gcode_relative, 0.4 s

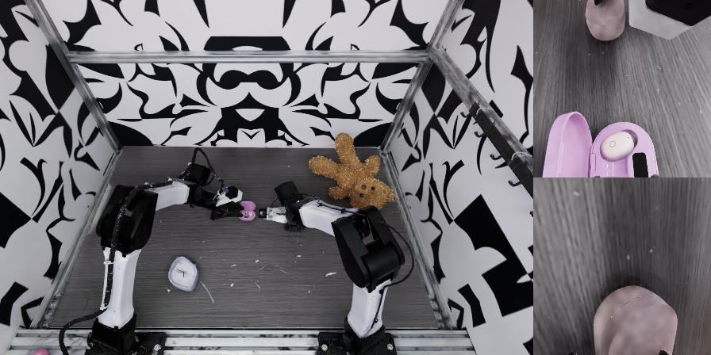R 390 -159 28, 46 -5 -88, 88 -8 47, 41. L 407 26 39, -6 -86 -50, -99 11 -7, 26. Camera -116 -61 891, 62 -1 -78, 0 -100 1

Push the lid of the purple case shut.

T1 G91 G1 X-11.9 Y26.8 Z27.7 A-0.2 B0.4 C1.0 S73.0
T2 G91 G1 X3.9 Y39.4 Z28.5 A-0.1 B-0.1 C3.0 S24.5
